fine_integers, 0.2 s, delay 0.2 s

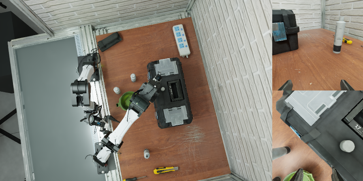R 360 81 233, 34 38 -86, 74 -68 0, 42. L 118 -118 82, 91 -42 -1, -42 -91 -1, 70. Camera 260 -65 1332, 1 13 -99, 99 -12 -1
35960,8100,23349,-25987,-11378,-7135,4183,11755,-11827,8243,19894,-4475,19760,6971

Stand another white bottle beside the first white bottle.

30711,11462,23000,-25206,-12855,-6670,4212,11753,-11852,8267,19894,-4477,19760,7000
